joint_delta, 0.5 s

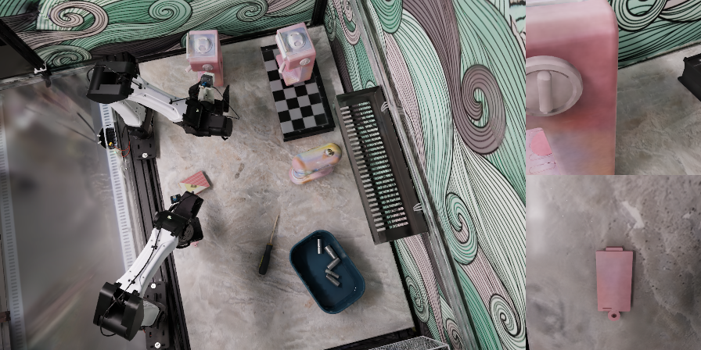R joints 59 91 61 -61 -1 -40, 132 -76 88, -1 0 -100, 99 16 -1, 45. L joints -16 85 36 -29 -71 -78, 264 392 127, 33 89 -32, 94 -35 1, 84. Camera 343 -236 1417, 3 23 -97, 99 -13 0

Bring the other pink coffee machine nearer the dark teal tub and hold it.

R500500500500500500501 L488508423687451595500
